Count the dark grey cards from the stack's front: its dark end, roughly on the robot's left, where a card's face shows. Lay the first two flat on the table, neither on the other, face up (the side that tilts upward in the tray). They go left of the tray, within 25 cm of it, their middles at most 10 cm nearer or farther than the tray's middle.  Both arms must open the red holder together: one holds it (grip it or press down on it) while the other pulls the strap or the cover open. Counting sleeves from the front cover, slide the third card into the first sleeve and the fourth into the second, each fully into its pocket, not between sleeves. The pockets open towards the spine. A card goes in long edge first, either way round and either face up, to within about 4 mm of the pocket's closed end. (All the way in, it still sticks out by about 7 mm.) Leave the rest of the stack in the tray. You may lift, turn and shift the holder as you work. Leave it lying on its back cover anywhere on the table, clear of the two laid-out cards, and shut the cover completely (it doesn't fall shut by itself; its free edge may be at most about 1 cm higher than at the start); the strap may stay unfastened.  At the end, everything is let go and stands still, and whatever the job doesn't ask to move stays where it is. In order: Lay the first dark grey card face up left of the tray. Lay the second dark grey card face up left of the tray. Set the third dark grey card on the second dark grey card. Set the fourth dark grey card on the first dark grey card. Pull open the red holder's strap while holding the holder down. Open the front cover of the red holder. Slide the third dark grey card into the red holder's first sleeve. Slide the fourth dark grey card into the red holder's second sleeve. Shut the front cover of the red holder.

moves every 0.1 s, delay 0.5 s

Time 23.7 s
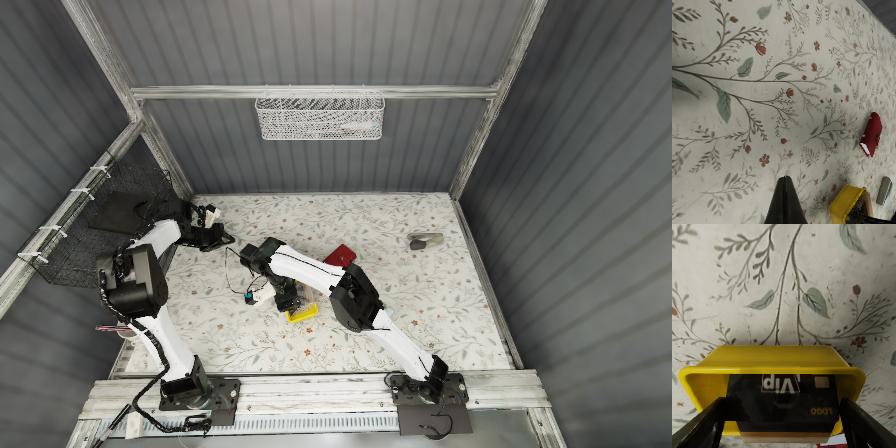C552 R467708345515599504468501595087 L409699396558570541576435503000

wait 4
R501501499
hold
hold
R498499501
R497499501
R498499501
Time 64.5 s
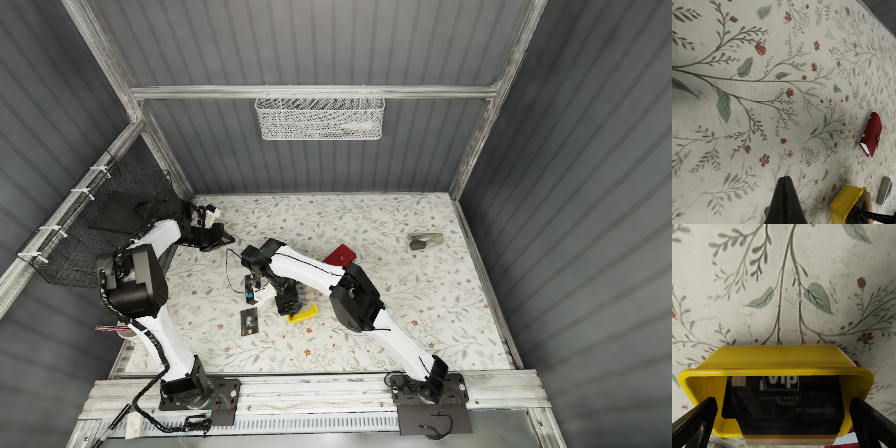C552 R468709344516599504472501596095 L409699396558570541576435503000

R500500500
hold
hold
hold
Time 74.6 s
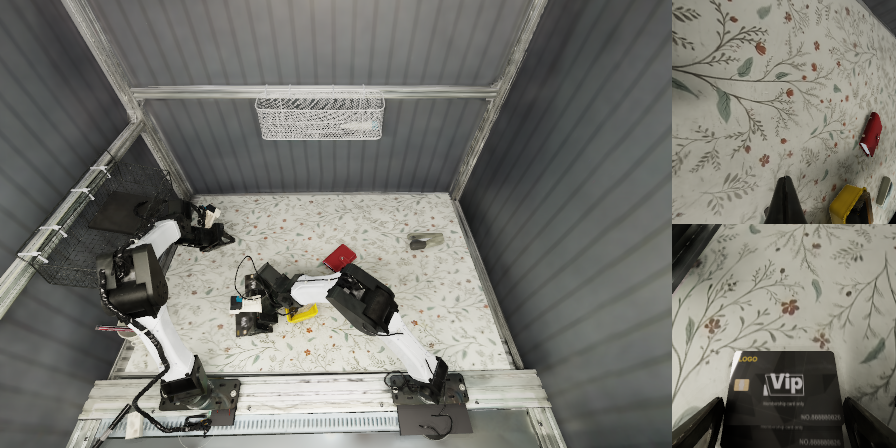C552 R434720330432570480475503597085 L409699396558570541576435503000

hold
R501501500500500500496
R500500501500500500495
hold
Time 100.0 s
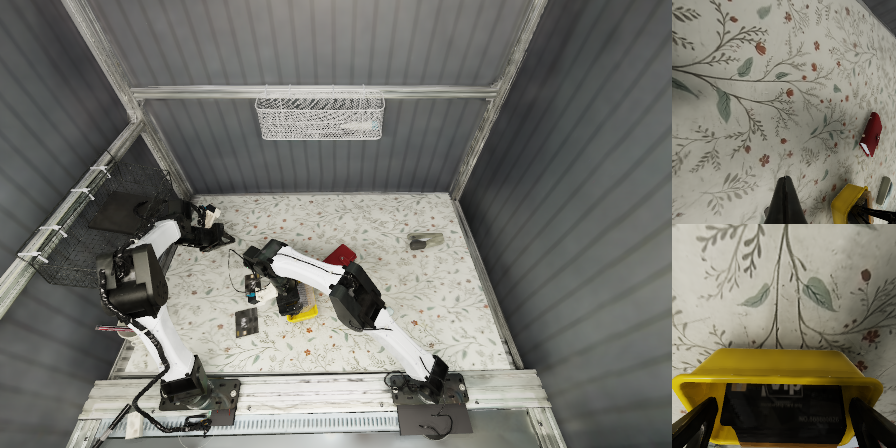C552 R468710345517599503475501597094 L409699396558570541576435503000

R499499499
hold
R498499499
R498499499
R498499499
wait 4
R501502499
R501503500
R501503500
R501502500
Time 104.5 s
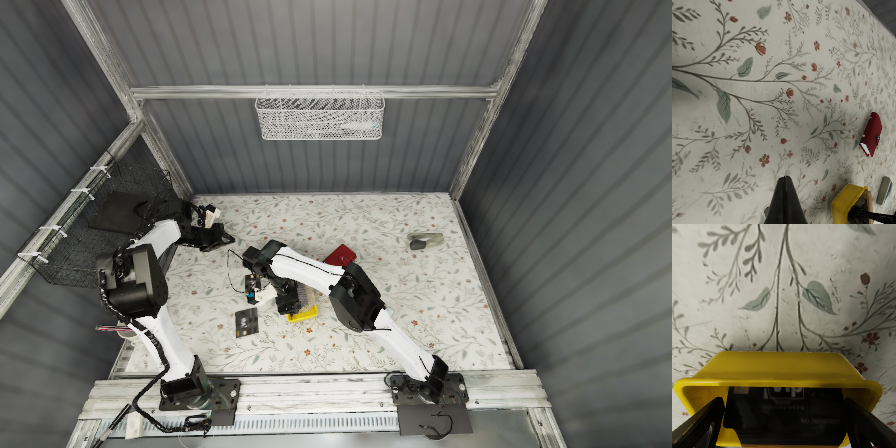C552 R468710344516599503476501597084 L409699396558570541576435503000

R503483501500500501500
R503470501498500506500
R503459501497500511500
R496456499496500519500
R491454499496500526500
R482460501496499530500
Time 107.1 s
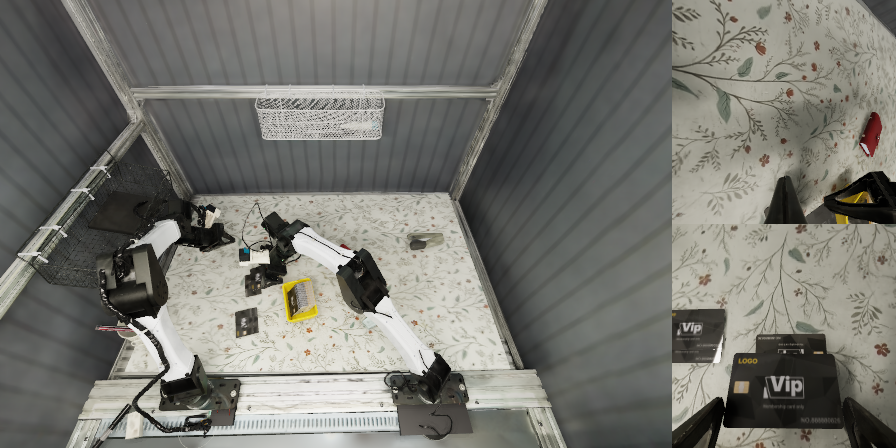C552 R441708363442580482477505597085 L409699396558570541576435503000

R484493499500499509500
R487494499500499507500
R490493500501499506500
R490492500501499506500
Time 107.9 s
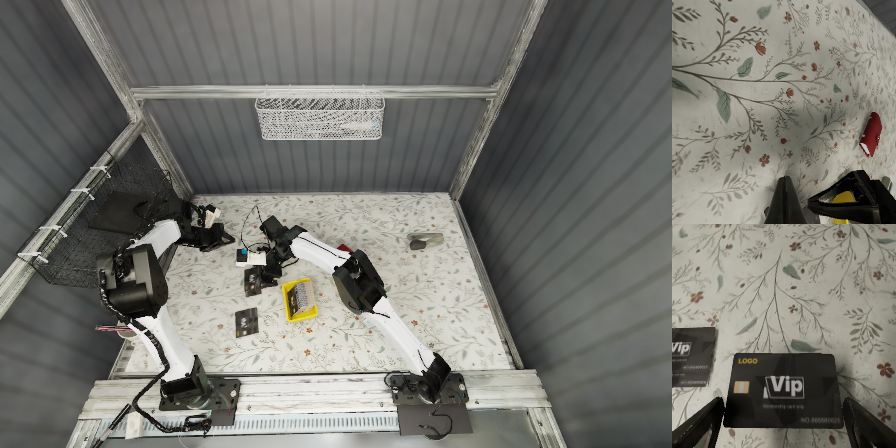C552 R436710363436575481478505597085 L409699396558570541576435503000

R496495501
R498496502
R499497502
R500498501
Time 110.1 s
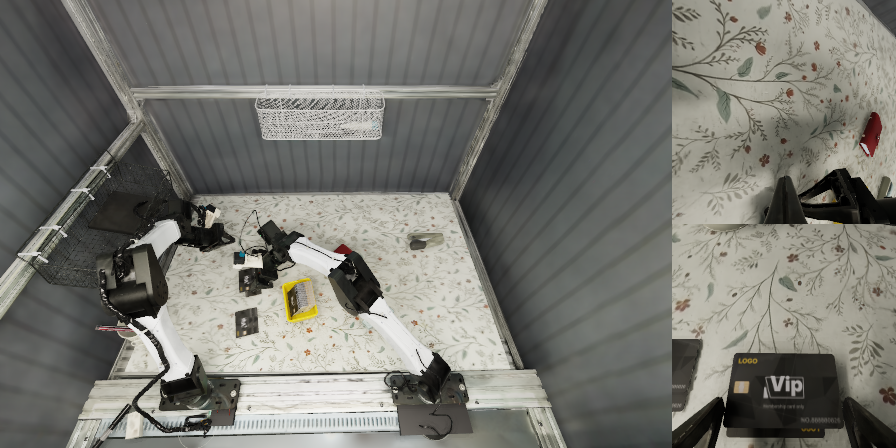C552 R430715364431570482475501597085 L409699396558570541576435503000

R502513495
R502511495
R502511495
R502510495
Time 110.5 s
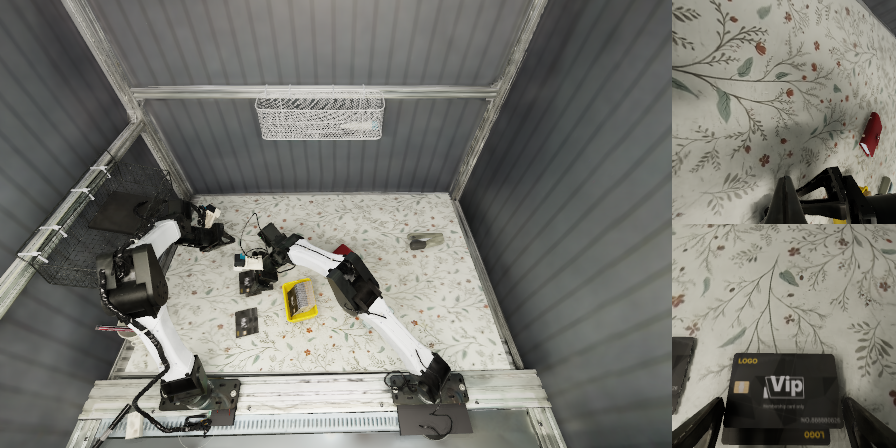C552 R430717364431570482475501597085 L409699396558570541576435503000

R502510495
R502509495
R502507497
R501503499
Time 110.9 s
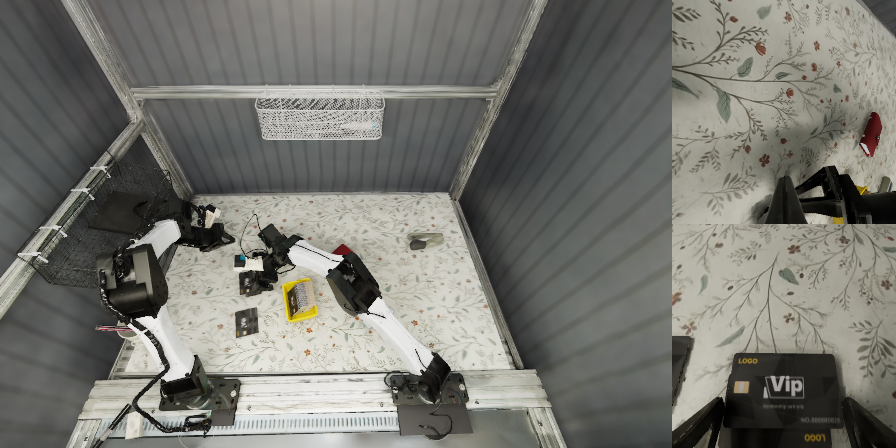C552 R430718364431570482475501597085 L409699396558570541576435503000

hold
hold
R501500500501500500514
hold
R501500500501500500496
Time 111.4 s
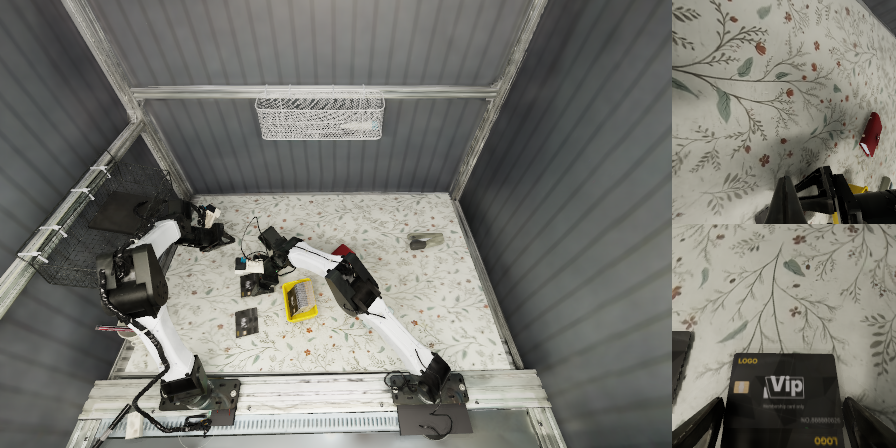C552 R430720362432571481475502597085 L409699396558570541576435503000

R501499501501500499495
R501499500
R502498500
R502498501
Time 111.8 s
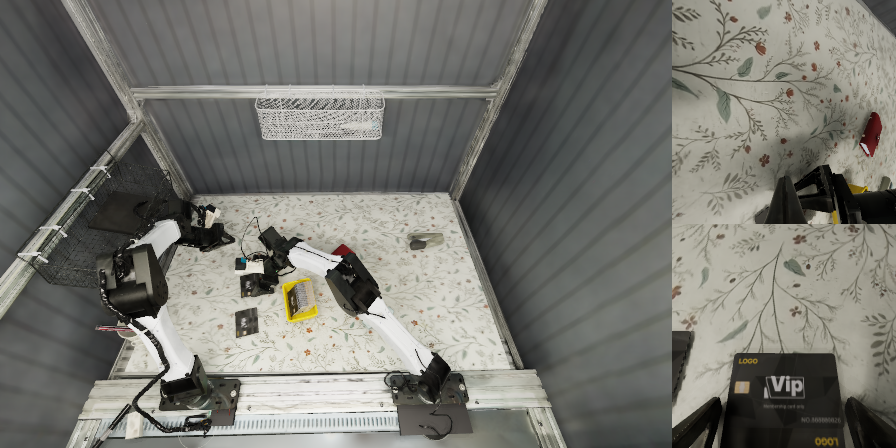C552 R430721362432571481475502597092 L409699396558570541576435503000

R501499501
R502499501
R501499501
hold
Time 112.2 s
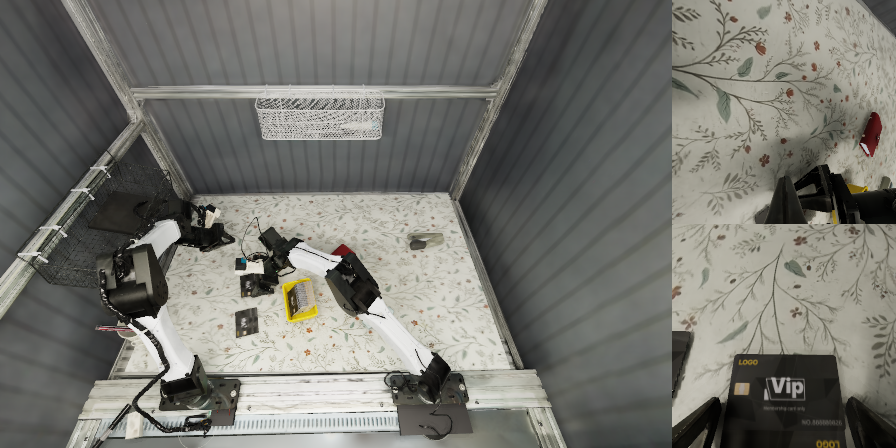C552 R430721362432570480475502597090 L409699396558570541576435503000

hold
hold
hold
R499484501
R499469501
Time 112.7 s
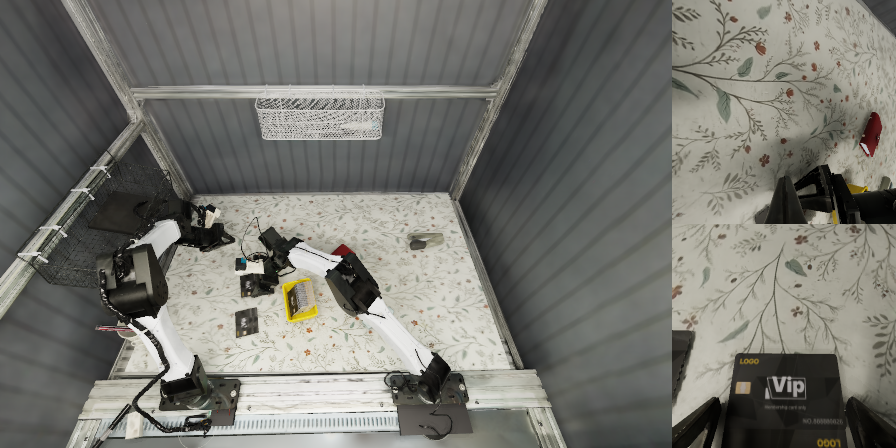C552 R431721362432571480475503597090 L409699396558570541576435503000

R499467501
R504458504501502503500
R511453505501505503500
R524453511501509502500
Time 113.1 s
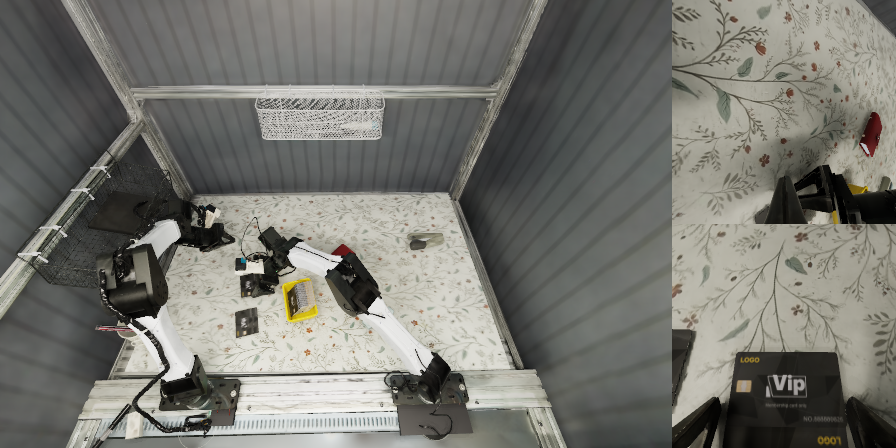C552 R431721362433572480475503597090 L409699396558570541576435503000

R532455515502513503500
R539462522502517503500
R527472523503514504500
R524474525504514504500
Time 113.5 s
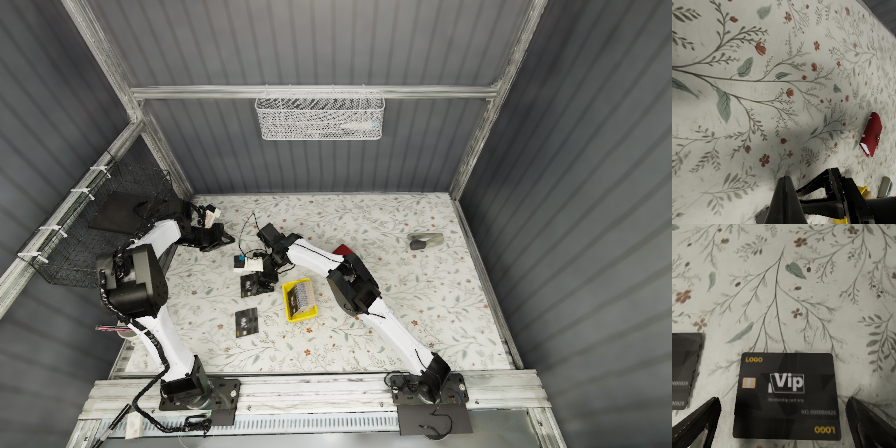C552 R432716362435573480476505597090 L409699396558570541576435503000

R525474523504515505500
R534474521503517503500
R524471521504513505500
R524470524505514506500 L512499500499501498500
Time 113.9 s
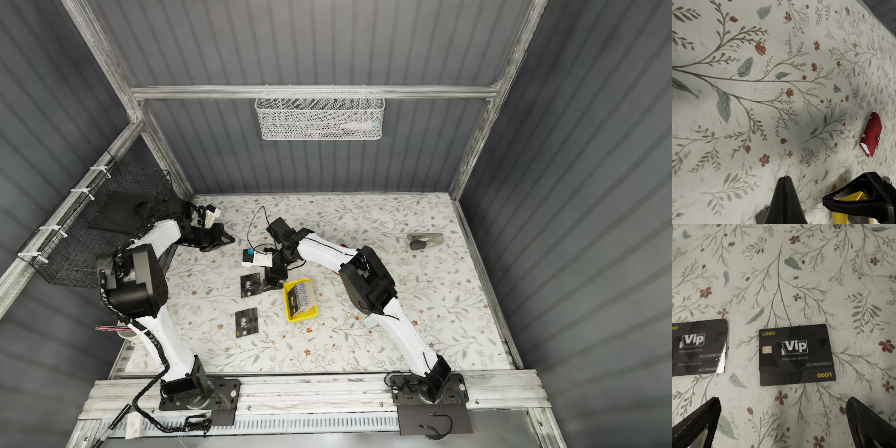C552 R443708362436576485486507599090 L409699396558570541576435503000

R528474522505515505500 L524497499497501496500
R537479519503517503500 L535496499496502495500
R526478519504513504500 L529496499497501496500
R526478520505514504495 L531494499497501495500
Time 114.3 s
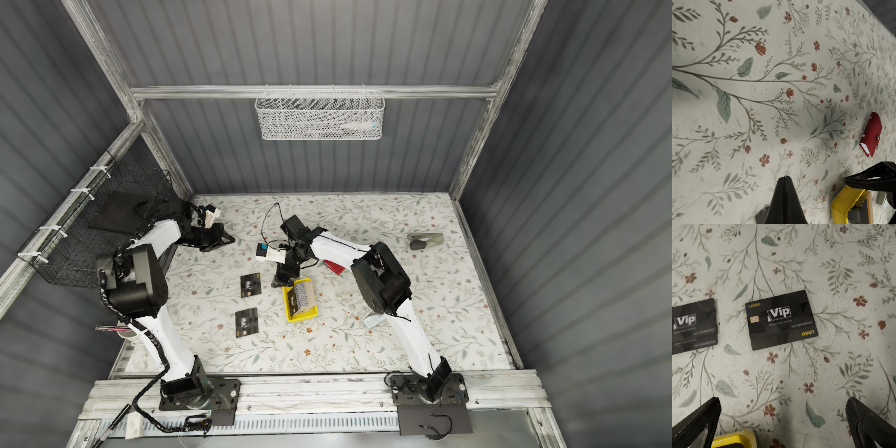C552 R454707365437578493499508600090 L409699396558570541576435503000

R529481517505515504495 L533493499496500494500
R532485514504515503500 L534492499497500493500
R536485516505517503495 L541491497496501492500
R537486518506518503495 L542491495495501491500
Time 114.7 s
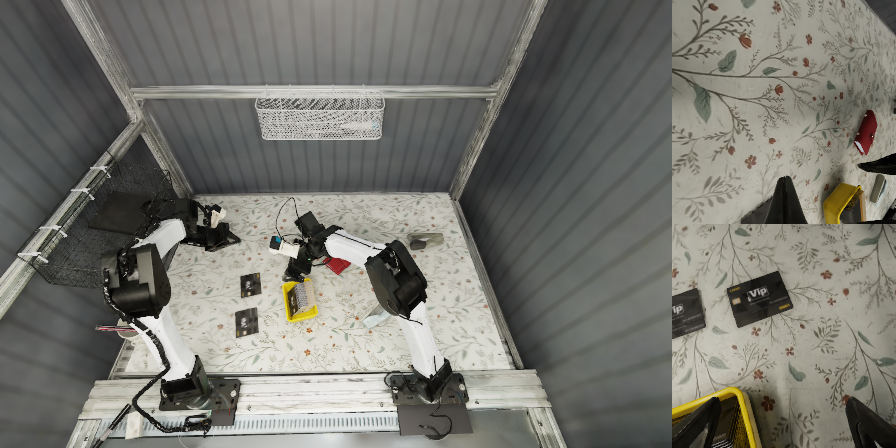C552 R464704369438579502513508599090 L415699396560570538575434504000

R534488515505517503495 L537492494495501491500
R535488516505517503495 L539494491495501490500
R537489516506518503495 L540495489494501489500
R534490514506516503495 L537495488494501490500
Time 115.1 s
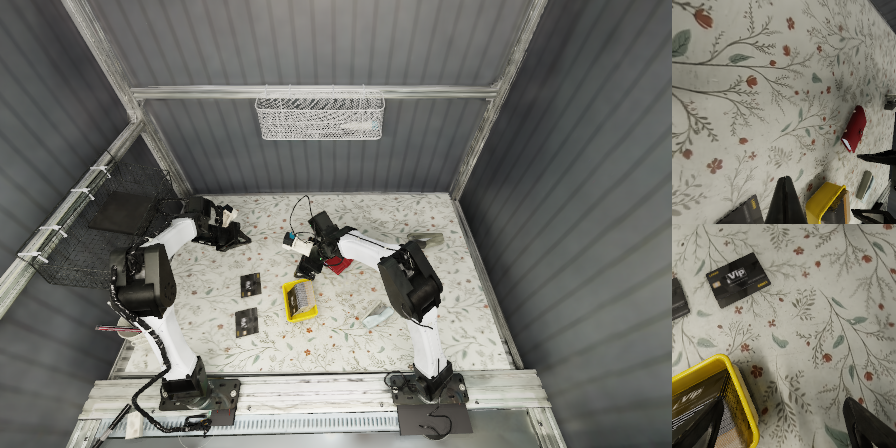C552 R475703370441580510526507596084 L425699395563570534573431506000

R536491514506517503495 L539492489495502489500
R534491516506516503495 L538492490495502489500
R534492515506516503495 L536492490495502489500
R523489514506512504495 L527492493497501492500
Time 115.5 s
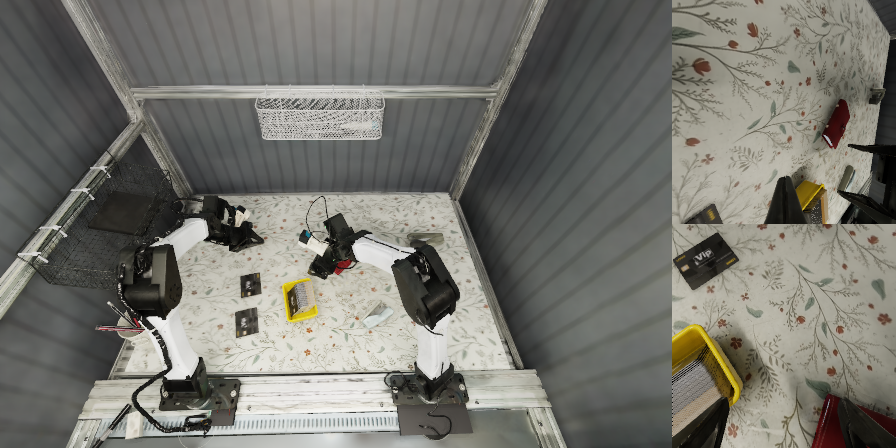C552 R487704371446582519541506591077 L436699393568567529568427509000

R518489513507510504495 L522494494497501492500
R515488512507509504495 L520495494497500493500
R516489511506509503495 L520495494497501493500
R515489511506508503495 L519495494498501494500
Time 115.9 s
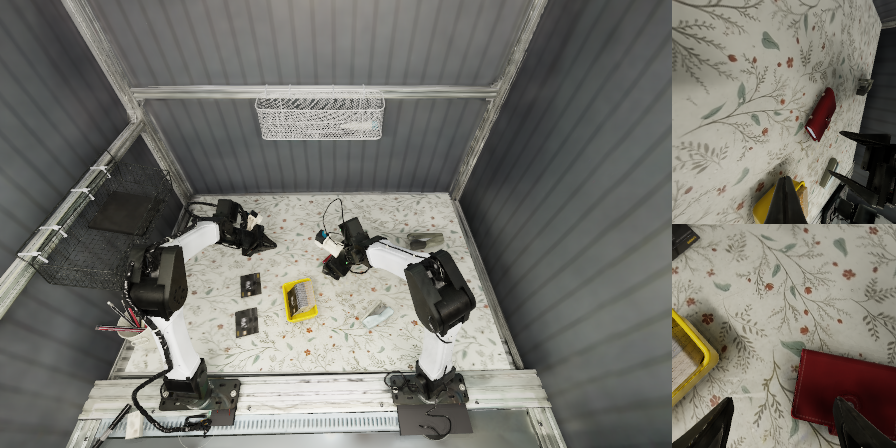C552 R500706372452583527555505584070 L448700390574563523562422513000

R512489511506507503495 L517494495498501495500
R511489510506507504495 L514496495498501495500
R510489510506506504495 L513496495499501495500
R510489510506506504495 L513496495499501495500
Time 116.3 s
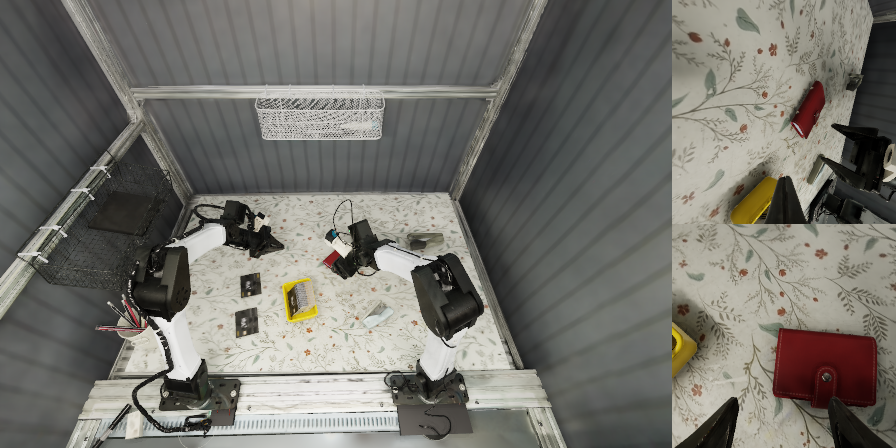C552 R506707372455584531562504578063 L454700388578560520558420515000

R509489510506506503495 L513497495499502496500
R507488510506505503495 L512495496499502496500
R504488509506504504495 L509495497500501497500
R502488509506503504495 L506496499500501497500
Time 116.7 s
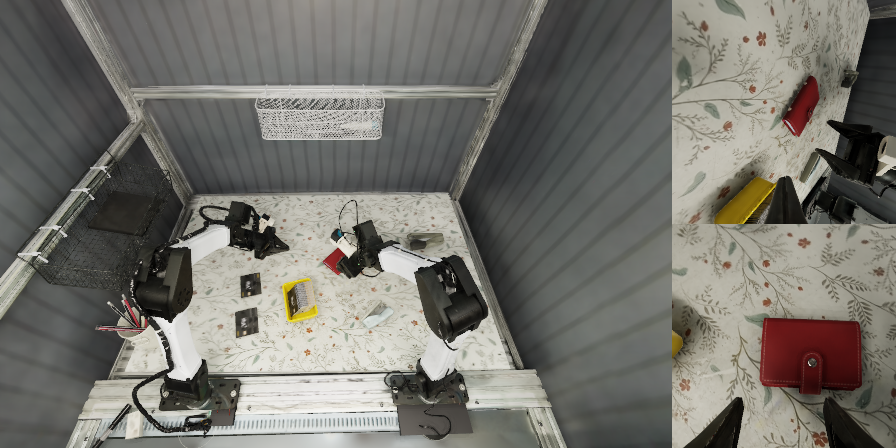C552 R511707373458584534567503575054 L458700387580557518555418517000

R501488509506503504495 L505496499
R501488509506503504495 L505496498
R501488509506502504495 L505496498
R500489508505502503500 L504497498
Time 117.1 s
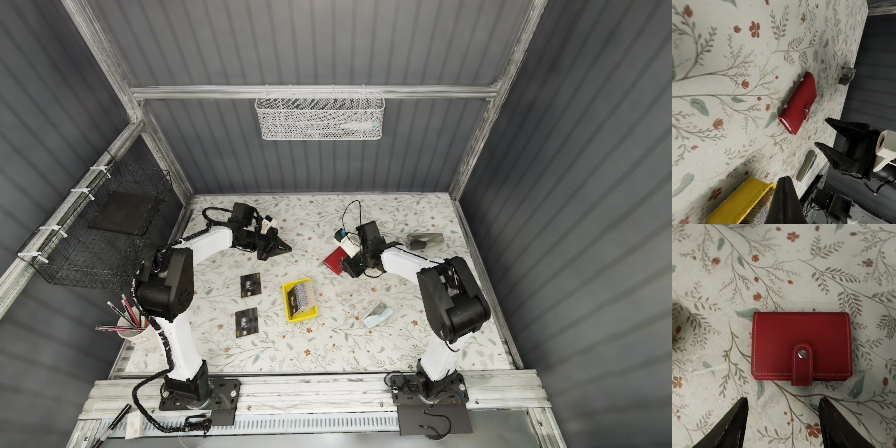C552 R513708373459584535569503573047 L461700386581556517554417518000

R499492506504501502500 L503498498
R498496503 L502499499
hold
hold
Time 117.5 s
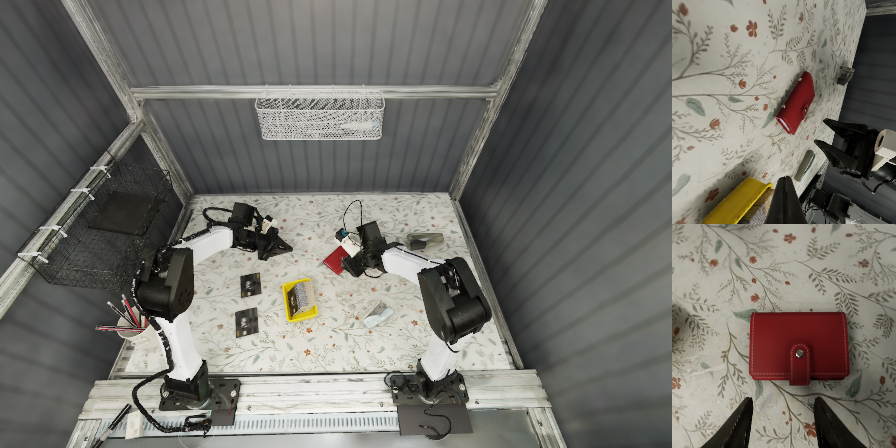C552 R513707373459584537569502572041 L461700386581556517553417518000

hold
hold
hold
hold
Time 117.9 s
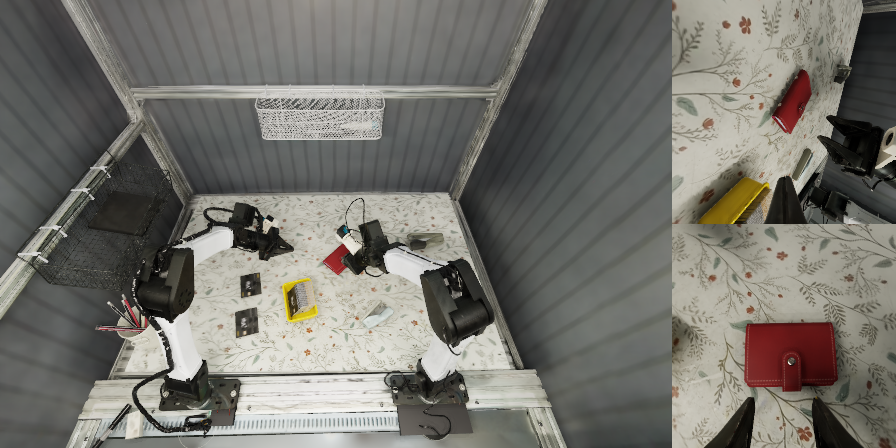C552 R513705375458581541570501571039 L462699386582554517552416517000

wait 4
R499509503
R498517508499499500500
R497523511
R496527512
R496523512500498500500
R496516511
R497512510
R497509508
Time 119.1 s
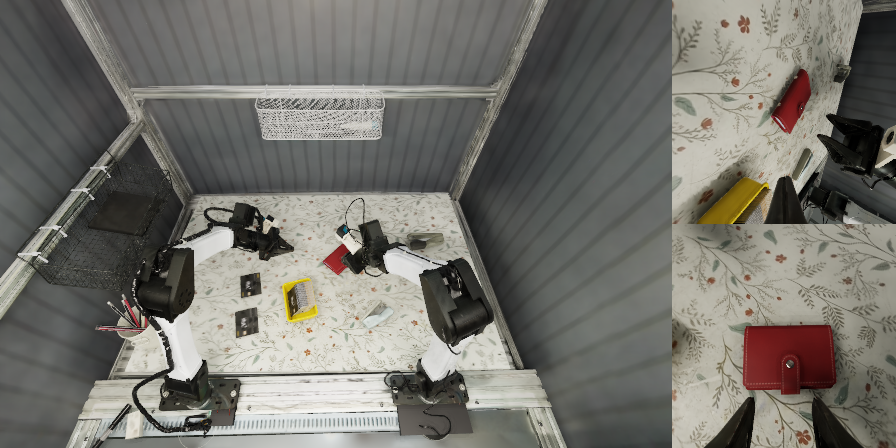C552 R513706376458581541571501571039 L462699386582554517552416517000

R498512506
R499514504
R499514503
R499516502
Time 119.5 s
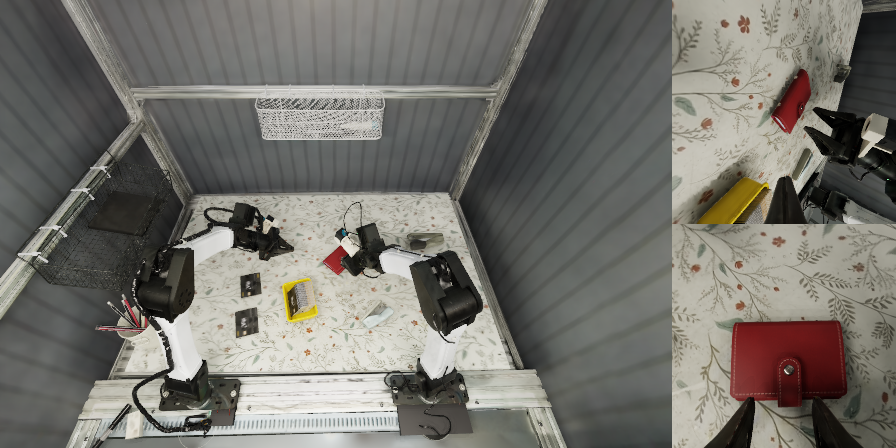C552 R512712378458582540571502571039 L462699386582554517552416517000

R499517502
R500517501
R500514500498498500492
R500511500499498500492
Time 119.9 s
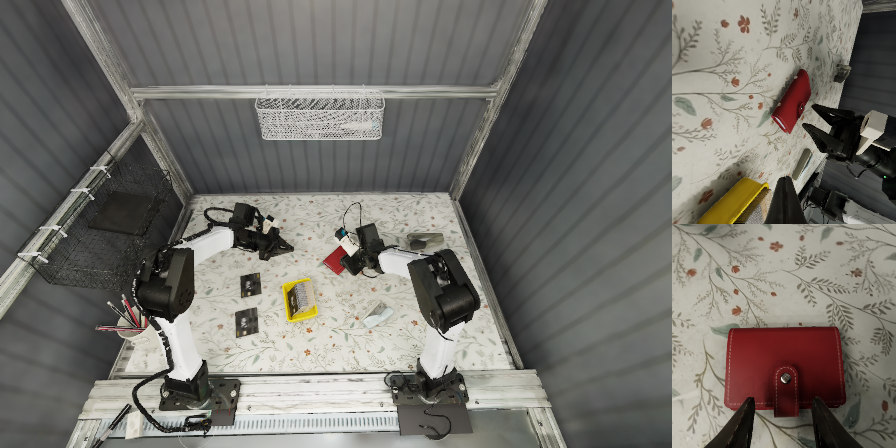C552 R512713379458581541571501571039 L462699386582554517552416517000

R500510501499498500490
R500510501499498500494
R500510500
R500509499
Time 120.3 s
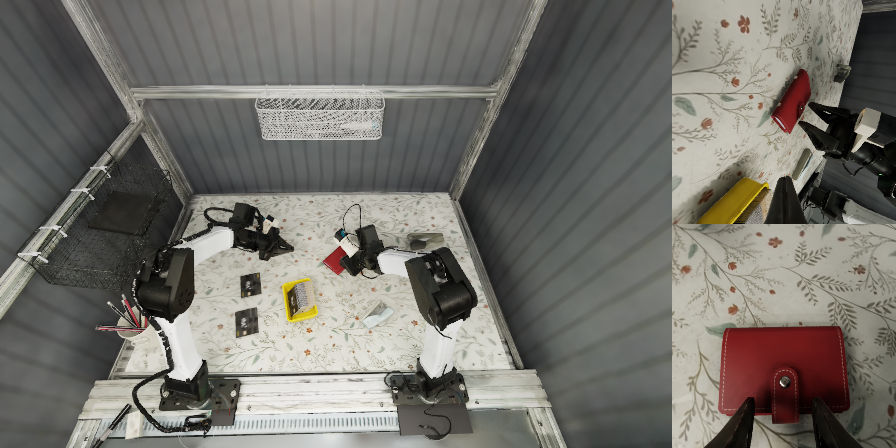C552 R511715380458581541571501571037 L462699386582554517552416517000

R499504500
R499504499
R499504499499499500492
R500504498499500499492
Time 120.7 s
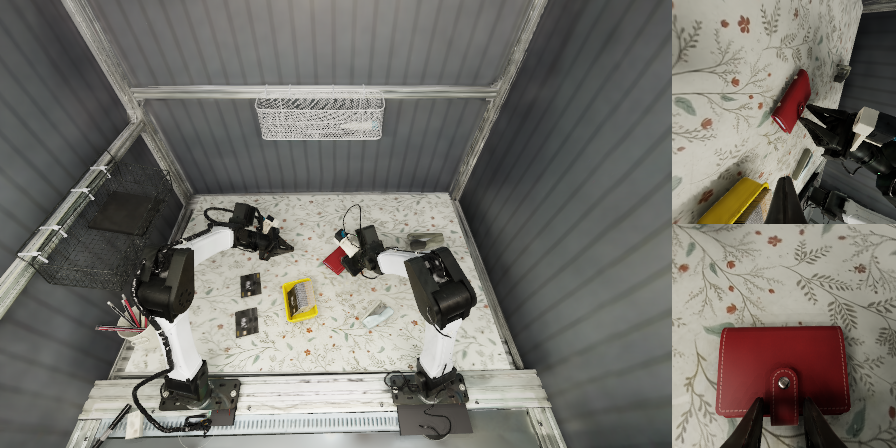C552 R512716380458581541570501571026 L462699386582554517552416517000

R501504499499500499490
R501504499499501499492
R501504499499501499492
R501503499499501499492
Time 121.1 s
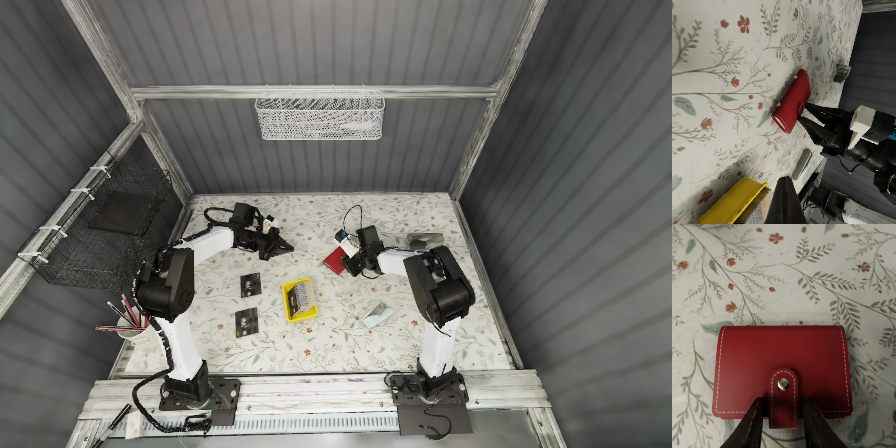C552 R511717380456580540569501572024 L462699386582554517552416517000

R501503499
R502503499
R502503499
R502503499
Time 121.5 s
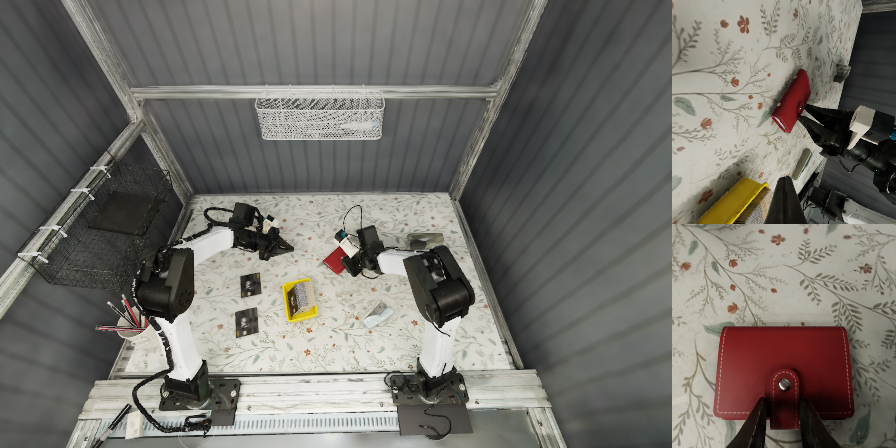C552 R511717380456580540569502572021 L462699386582554517552416517000

R502503499
R502503499
R502503499
R502503499
R502503499
R502503499
R502503499
R503503499
R503503500
R502503499
R502503499
R502503499
R502503499
R502503499
R502500500499499499490
R503498501499497499490
R502498503499490499490
R502498504499484499490
R503497504499480499490
R503498503499478499490
R503497502499477499490
R503497501499476499490
R503497499499476499490
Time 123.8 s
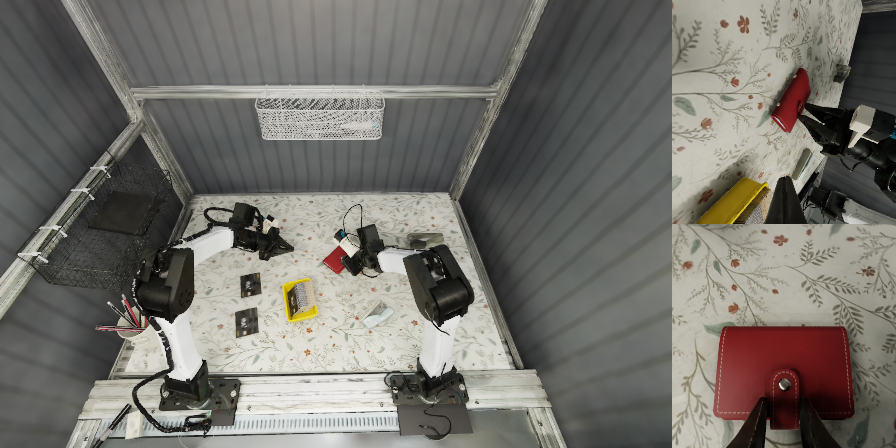C552 R511717381454580538566502575021 L462699386582554517552416517000

R504497498499475499490
R505497497499476499490 L514504503
R506497497499476499490 L528509505
R506497494499482499490 L527509506
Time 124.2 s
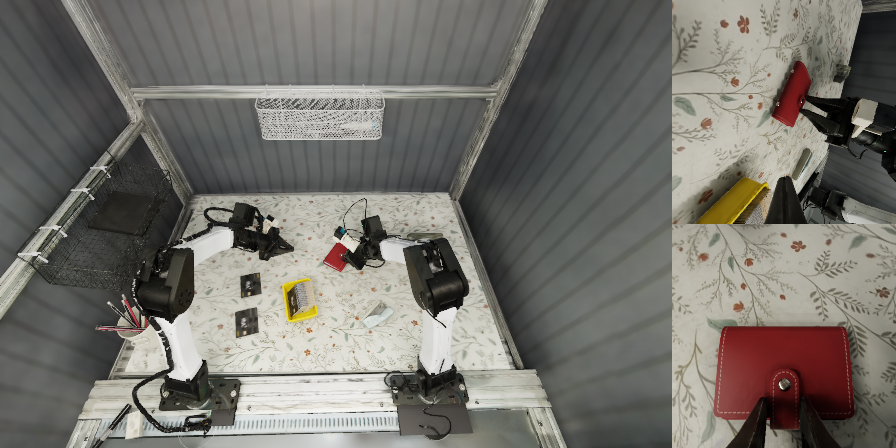C552 R511717385447580528550502587021 L462699386582554517552416517000

R506497494499482499490 L531513510
R507496495499481499490 L531519515
R508497495498485499490 L525519516499497500500
R509496496498485499490 L528518516
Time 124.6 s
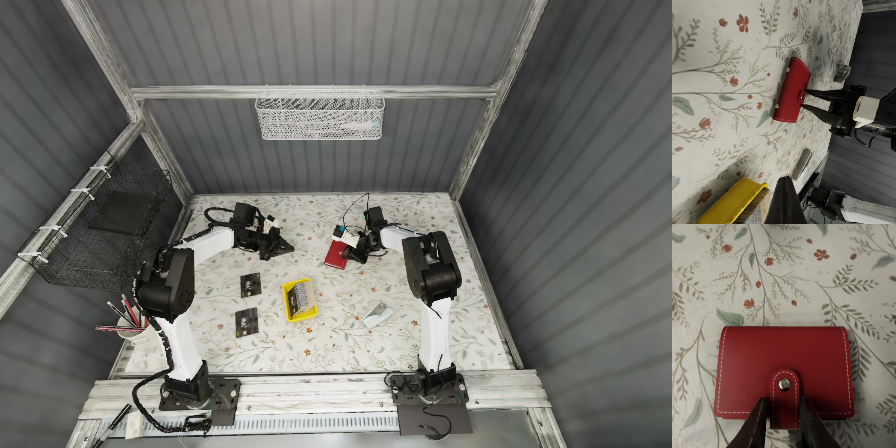C552 R511717389442580516529502596021 L464699385582554516552416517000

R509496496499485499490 L527515517
R509496496498486499490 L527514519501497500500
R509496495498490499490 L520513515
R509496494498491499490 L516513513
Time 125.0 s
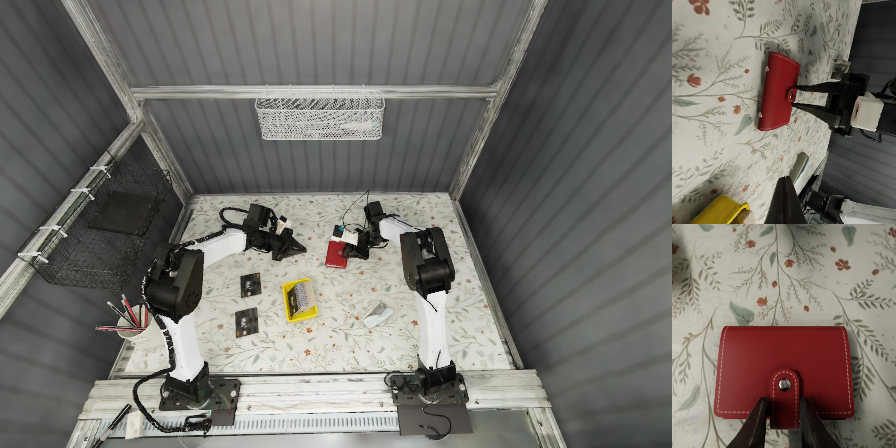C552 R511717390440580504509502600021 L476701385583554514552416516000

R509496495498492499490 L513512513
R509496496498492499490 L514512514
R510496496498493499490 L514513512
R510496496498494499490 L513513511
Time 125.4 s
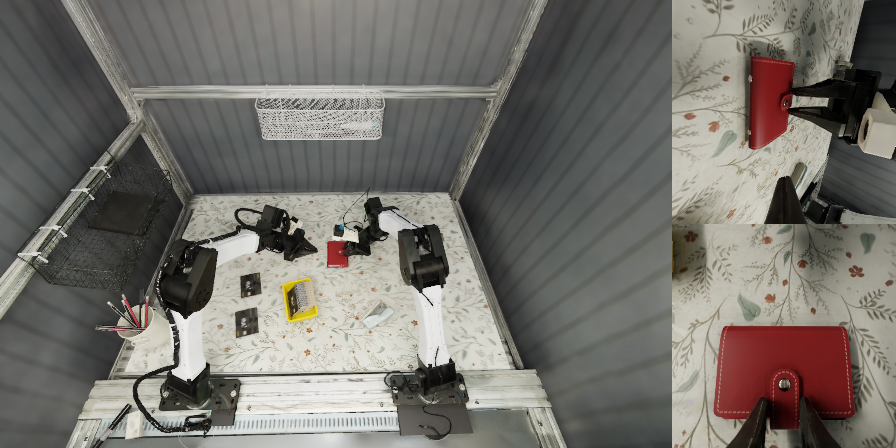C552 R511717392440580497498502600021 L483703387583554515552416516000

R509496496498495499490 L512512510
R508496496499496499490 L511512511
R508495497499496499490 L511512511
R509495497499496499490 L509512511
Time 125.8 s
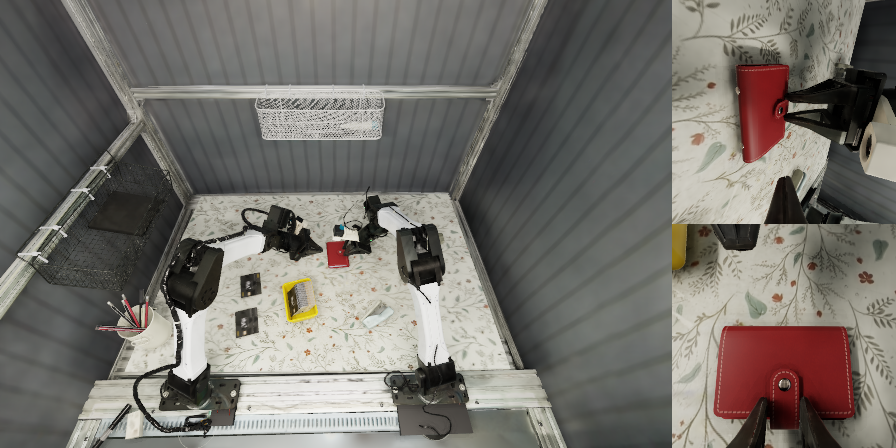C552 R511717392440580492490502599021 L487704388582555515552416516000

R509496497498497499490 L506511509
R509496497 L504510509
R509496497 L503509509
R509496497 L503509508
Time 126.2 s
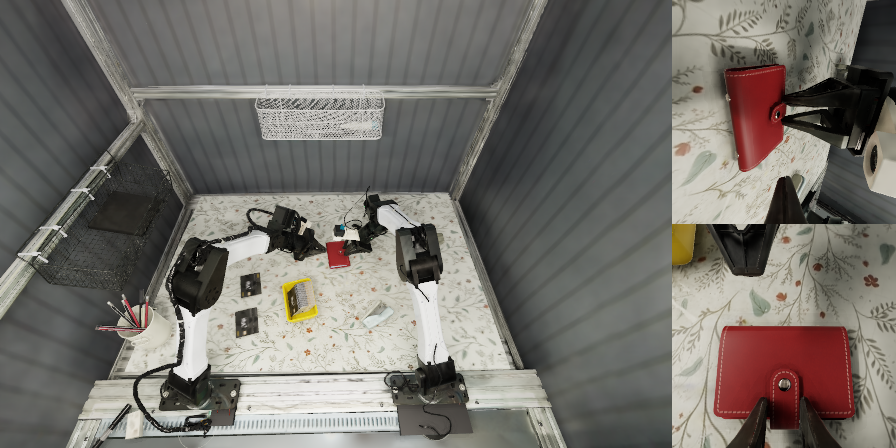C552 R511716392440579489484501599021 L490705389582555516552416517000

R507496497 L503509508
R503496497 L503509506
R499496497 L502506504
R497496497 L501501503
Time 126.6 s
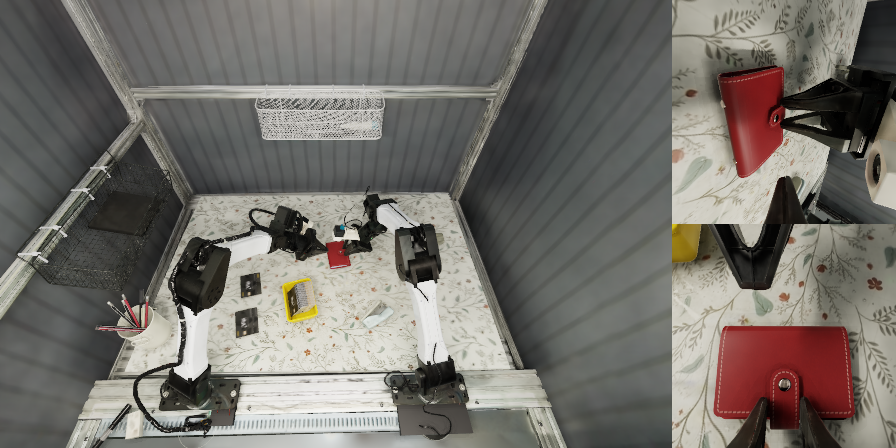C552 R511717393440579488482501598021 L491706389582555516552417517000

R496496498 L501498502
R496496498 L501498501
R496497499
R497497500
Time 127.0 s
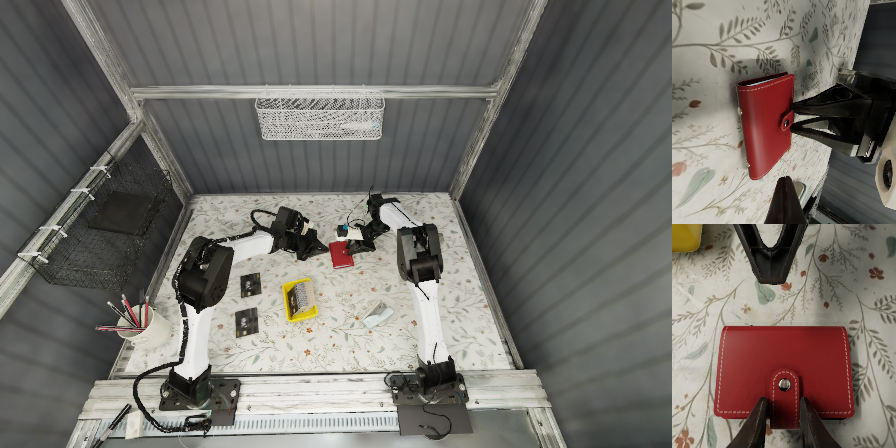C552 R514716393442580487482502598021 L491708391582555516552417518000

R497497500
R498497500
R498497500
R499497501
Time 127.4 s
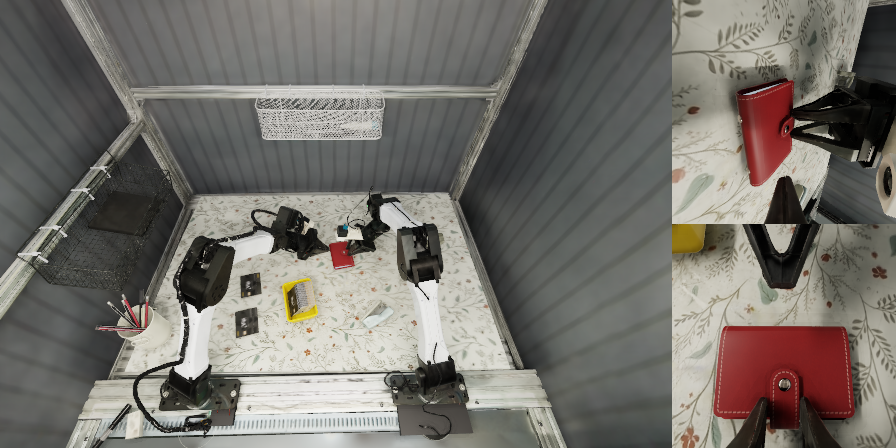C552 R514716392442580487482503598021 L492708392582554517552416517000

R498497500
R499497500
R498497500
R499498501
R499498500
R499498501
R499498501
R499498501
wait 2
L510506499
L519511499499501500500
L518511500
L517512502
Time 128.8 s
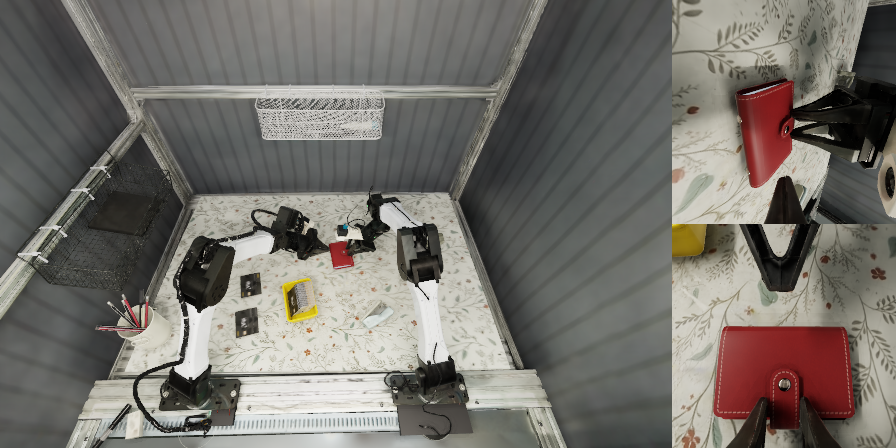C552 R514716392441580486482504598021 L492708392582554517552416517000

L514509505
L514507507502499499500
L511504506
L507505505
L503505505
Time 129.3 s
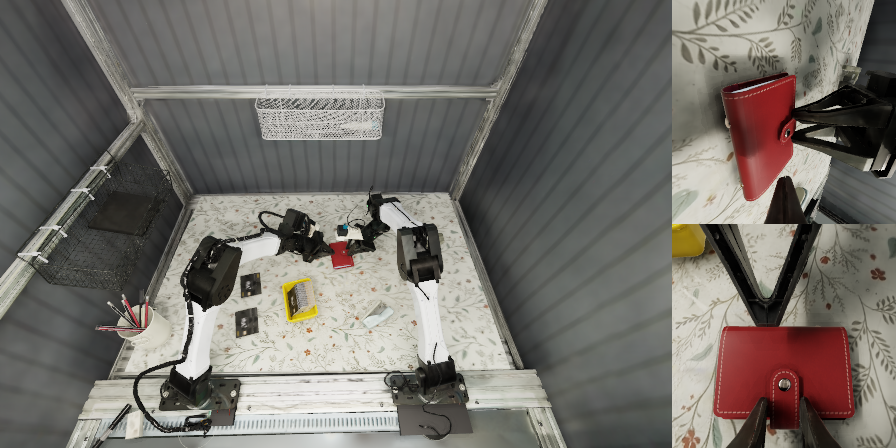C552 R514716392441580486482504598021 L497712390582555514553417518000

L502506506
L502508505
L502509504
L503509504
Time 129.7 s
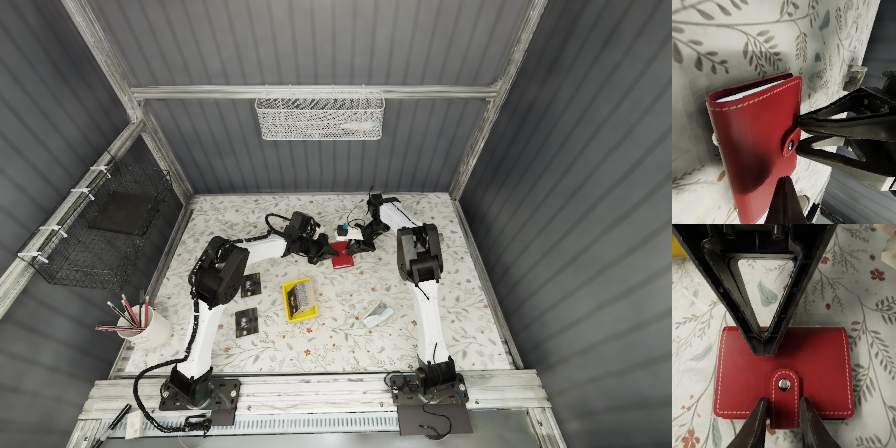C552 R514716392441580487482503598021 L501715390582555513553417518000

L502506503
L501506502
L500506501
L500506501
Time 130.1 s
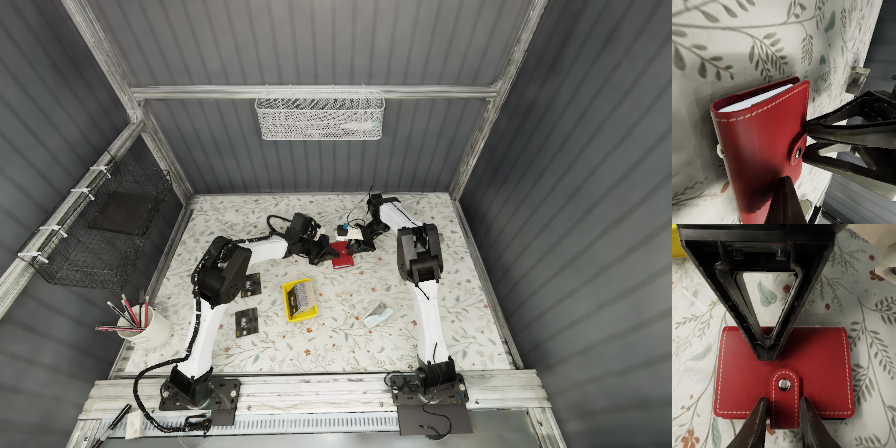C552 R514716392441580487482503598021 L501717391582555514553417518000

L500506501
L500505500
L499505499
L499505499
